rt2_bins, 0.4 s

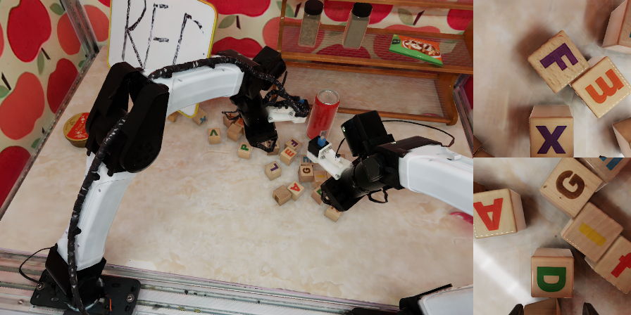R 256 -169 52, 23 23 -94, 71 -70 0, 39. L 390 -18 52, 7 -32 -94, -97 -23 0, 46. Camera -118 -8 695, 57 7 -82, 12 -99 0

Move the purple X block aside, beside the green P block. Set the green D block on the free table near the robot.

0 135 132 120 130 123 128 153 132 122 116 125 125 128 132
